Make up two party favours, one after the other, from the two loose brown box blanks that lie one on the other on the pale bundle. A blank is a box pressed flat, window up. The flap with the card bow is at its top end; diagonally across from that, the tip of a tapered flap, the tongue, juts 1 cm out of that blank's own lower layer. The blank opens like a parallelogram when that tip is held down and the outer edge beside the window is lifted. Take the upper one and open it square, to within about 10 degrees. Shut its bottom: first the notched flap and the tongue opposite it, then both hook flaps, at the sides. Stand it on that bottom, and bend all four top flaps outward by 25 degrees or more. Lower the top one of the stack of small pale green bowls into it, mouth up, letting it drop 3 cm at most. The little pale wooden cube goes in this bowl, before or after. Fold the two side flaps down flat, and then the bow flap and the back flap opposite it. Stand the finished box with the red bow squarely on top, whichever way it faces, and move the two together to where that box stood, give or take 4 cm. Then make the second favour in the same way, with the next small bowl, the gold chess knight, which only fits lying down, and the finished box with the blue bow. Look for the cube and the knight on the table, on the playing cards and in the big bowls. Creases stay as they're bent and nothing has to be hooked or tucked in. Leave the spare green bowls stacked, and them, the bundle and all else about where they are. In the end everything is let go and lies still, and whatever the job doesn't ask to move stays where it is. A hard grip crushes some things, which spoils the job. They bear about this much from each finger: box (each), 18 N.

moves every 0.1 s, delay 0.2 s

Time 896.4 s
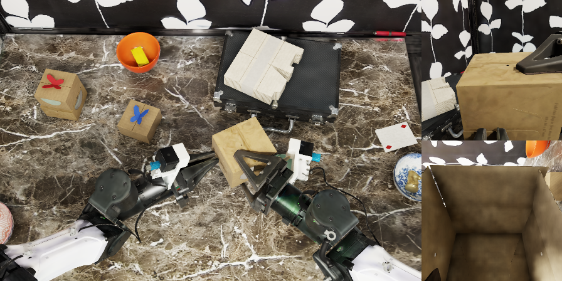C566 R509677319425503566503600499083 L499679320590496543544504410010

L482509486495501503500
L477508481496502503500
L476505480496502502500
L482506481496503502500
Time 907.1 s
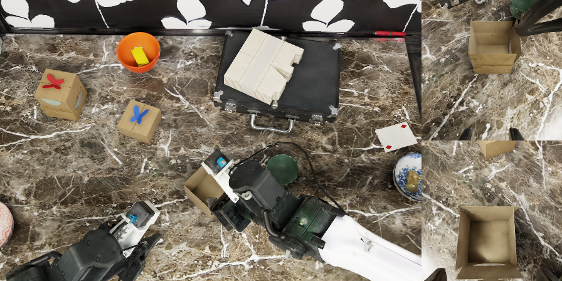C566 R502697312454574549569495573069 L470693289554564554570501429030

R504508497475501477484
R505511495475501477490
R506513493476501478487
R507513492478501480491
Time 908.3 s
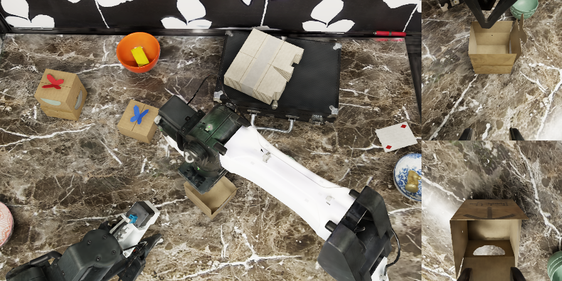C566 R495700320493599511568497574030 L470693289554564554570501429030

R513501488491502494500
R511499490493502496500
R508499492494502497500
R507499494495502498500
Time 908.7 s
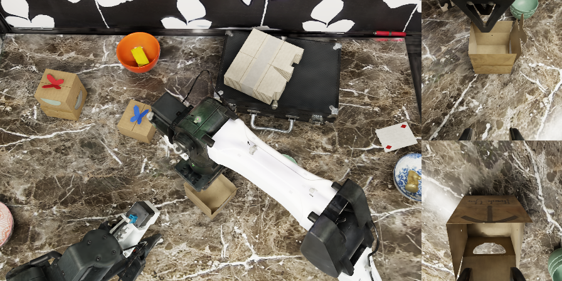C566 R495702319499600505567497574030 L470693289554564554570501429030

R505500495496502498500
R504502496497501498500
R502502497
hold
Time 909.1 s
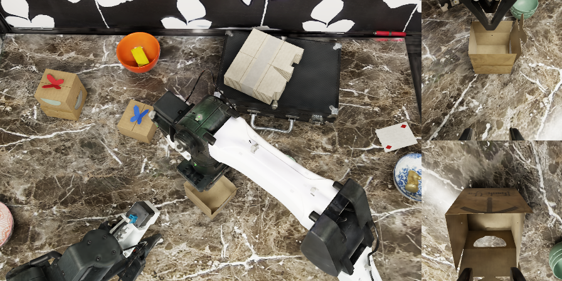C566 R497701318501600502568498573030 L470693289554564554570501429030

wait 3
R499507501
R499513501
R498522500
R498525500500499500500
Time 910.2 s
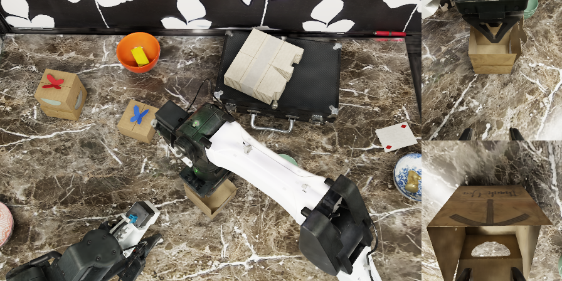C566 R498709317503600499568499573030 L470693289554564554570501429030

R497510501502499502500
R497506501
R498505502
R498505502
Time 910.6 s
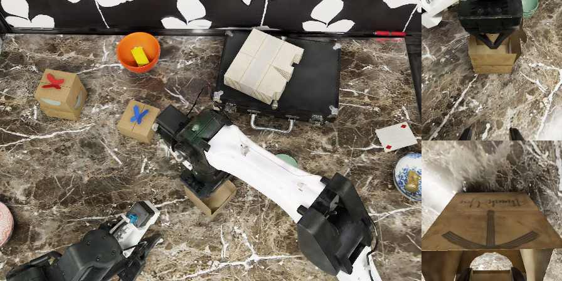C566 R497714317503600499569499573030 L470693289554564554570501429030

R499507500
R499507500
R499504500501498501540
R499502500501498501540
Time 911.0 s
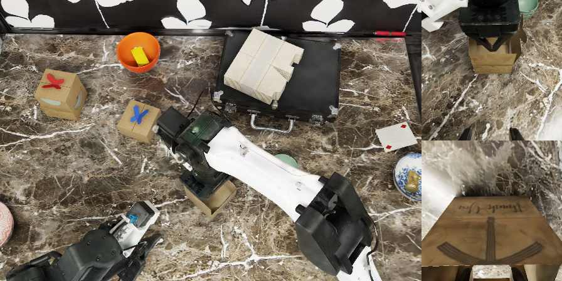C566 R497716317502600499569499573030 L470693289554564554570501429030

R499501500501498501540
R500501499501498501525
R500501499501499501514
hold
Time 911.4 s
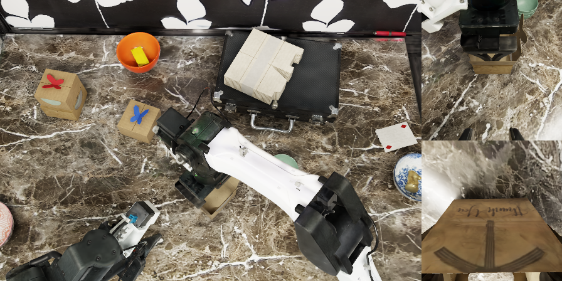C566 R497716317502600500569499573084 L470693289554564554570501429030

hold
R500496500
R500496501
R500495501
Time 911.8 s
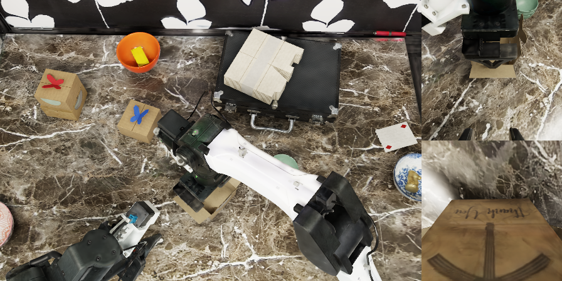C566 R497718317502600499569499573092 L470693289554564554570501429030

R500495501
R499495500
R500496500
R500498500500500500460
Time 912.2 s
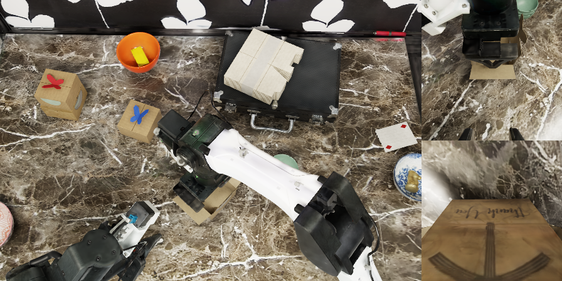C566 R497717317502600500568499573092 L470693289554564554570501429030

R500500501500500500460
R500501500500500499464
R500501500500500499483
R500500500500500499491
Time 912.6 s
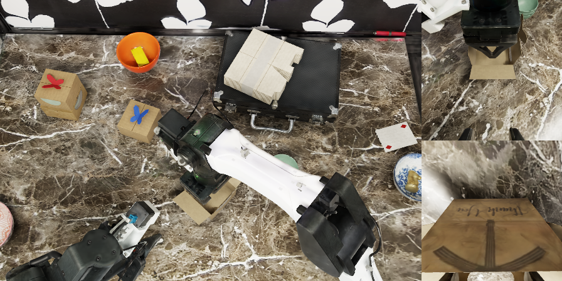C566 R497716317501600500568499573049 L470693289554564554570501429030

hold
hold
hold
R499500501500522500500
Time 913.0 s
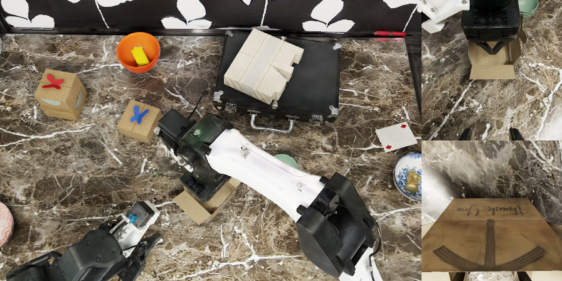C566 R497716317501600500568499573037 L470693289554564554570501429030

R499501501500545500500
R499502501500564500500
R500502500500574500500
R499502500500579500500
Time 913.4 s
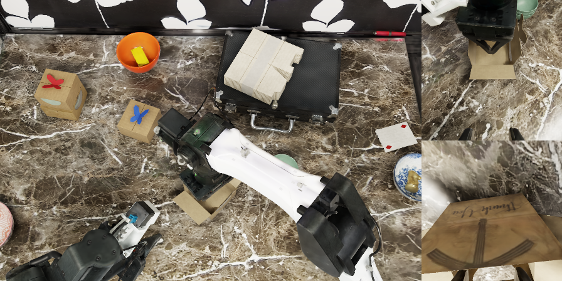C566 R497716317501600500582499557037 L470693289554564554570501429030

R499502500500581500500
R499502500500583500500
R500502500500583500500
R500502500500561500540
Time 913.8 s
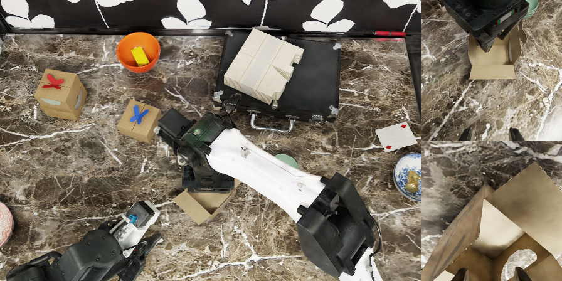C566 R497716318502600500599498489037 L470693289554564554570501429030

R500502500500539500540
R500502500500521500537
R500502500500511500517
R500502500500506500509
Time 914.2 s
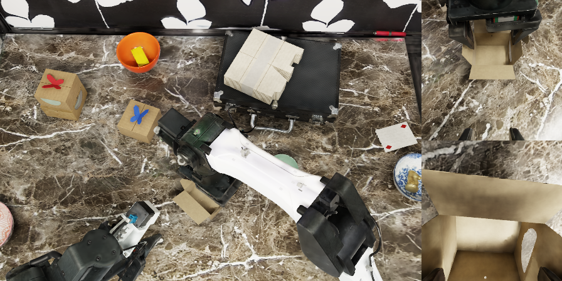C566 R497716318503600499579497438080 L470693289554564554570501429030

R500502500500504500500
R500502501
R500502500
R500502500
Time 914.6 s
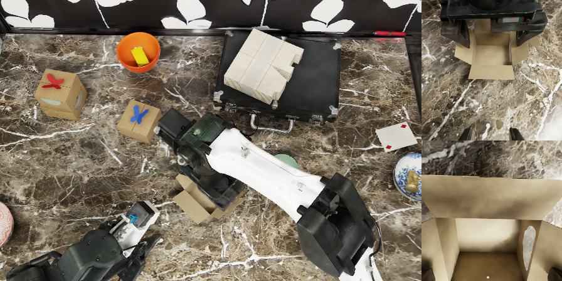C566 R497716318502600499574497433092 L470693289554564554570501429030

R500502500
R501502500
R501502500
R501502500
R501502500
R501502499
R501502499
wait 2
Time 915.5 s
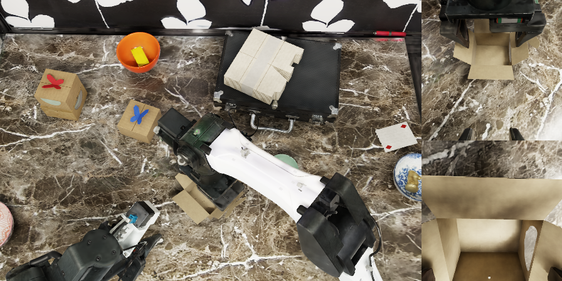C566 R496716318502600499573498432092 L470693289554564554570501429030

hold
hold
R501500500500500499484
R501500500500500499484
R501500500500500499491
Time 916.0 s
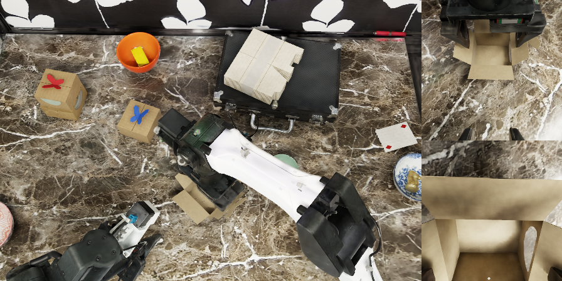C566 R497716318502600499573498432089 L470693289554564554570501429030

hold
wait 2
R501490500500496499500
R501480500500492500500
R503467501500485500500
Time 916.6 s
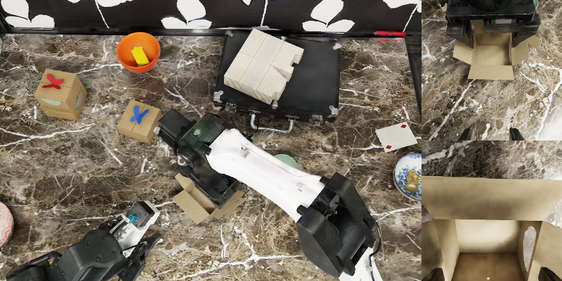C566 R497716318503600499573497432077 L470693289554564554570501429030

R506459501500479500500
R517464501500475499500
R527473501499473499500
R538483503499473498506
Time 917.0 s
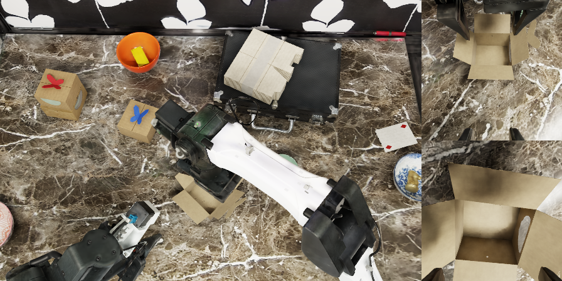C566 R496707318502600499582498443077 L470693289555564554570501429030

R541485504500473500506
R541487505501472502507
R538489506502471503500
R535491509503470504505
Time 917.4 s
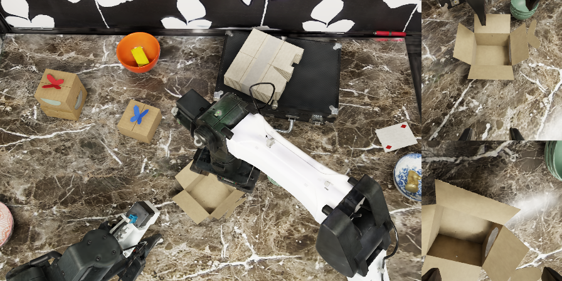C566 R508705318505600496593494464083 L470693289555564554570501429030

R533492510504470504500
R532493510504469505505
R533494511504469505500
R531499511504470504500
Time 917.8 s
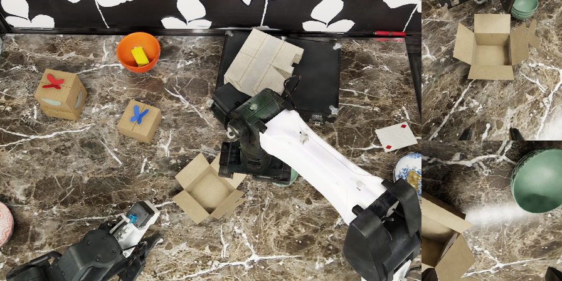C566 R521704319505600495599494490089 L470693289555564554570501429030

R526503510504473504500
R519504509504477504500
R513505508505481504500
R509504509505484504500
